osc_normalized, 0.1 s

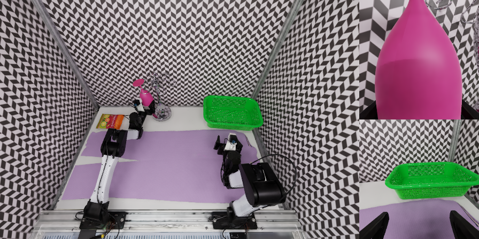R 368 -314 135, 99 -14 -8, -14 -99 -2, 90. L 680 166 122, 93 -28 26, -33 -92 21, 82. Camera -114 -52 881, 64 0 -77, 0 -100 0

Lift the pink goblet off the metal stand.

[0.000, 0.000, 0.000, 0.000, 0.000, 0.000, -1.00, -0.001, 0.017, 0.034, 0.074, -0.006, -0.006, -0.55]
